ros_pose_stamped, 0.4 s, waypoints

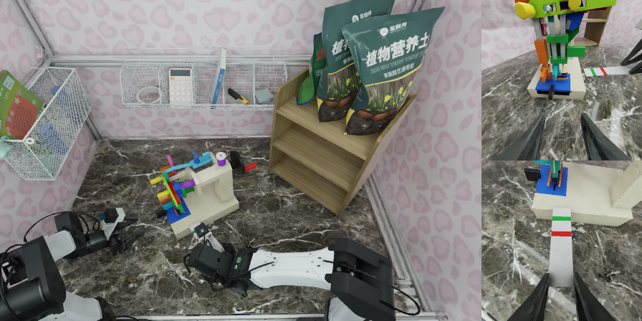R 186 30 80, 56 32 -76, 55 -83 5, 35. L 272 270 94, 52 -80 -31, -84 -54 0, 49. Camera -122 -55 879, 64 0 -77, -1 -100 -1
right_pose: {position: {x: 0.1860, y: 0.0301, z: 0.0805}, orientation: {x: -0.897, y: -0.278, z: -0.334, w: 0.077}}
right_gripper: {position: 0.0351}
left_pose: {position: {x: 0.2725, y: 0.2699, z: 0.0936}, orientation: {x: 0.710, y: -0.386, z: 0.517, w: 0.281}}
left_gripper: {position: 0.0492}

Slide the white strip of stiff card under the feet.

right_pose: {position: {x: 0.1891, y: 0.0645, z: 0.0855}, orientation: {x: -0.889, y: -0.237, z: -0.377, w: 0.104}}
right_gripper: {position: 0.0000}
left_pose: {position: {x: 0.2723, y: 0.2697, z: 0.0935}, orientation: {x: 0.710, y: -0.385, z: 0.518, w: 0.282}}
left_gripper: {position: 0.0497}
